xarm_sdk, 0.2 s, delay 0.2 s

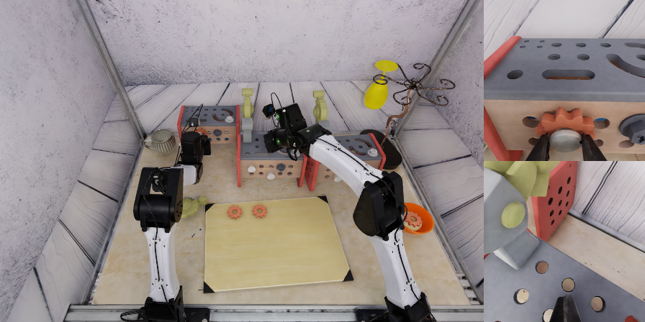R 542 21 185, 65 38 -66, 51 -86 0, 0. L 617 288 126, 96 3 -26, 3 -100 -1, 26. Camera -125 94 848, 65 2 -76, 1 -100 -2
right.set_servo_cartesian([541.8, 21.1, 185.0, 179.9, -48.7, 30.7])
right.set_gripper_position(0)
left.set_servo_cartesian([617.0, 288.0, 125.6, -178.6, -74.9, 0.6])
left.set_gripper_position(234)

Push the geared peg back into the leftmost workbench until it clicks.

right.set_servo_cartesian([544.9, 21.8, 191.6, 180.3, -49.5, 30.5])
left.set_servo_cartesian([615.5, 275.9, 125.5, -179.0, -74.3, -0.4])
left.set_gripper_position(86)
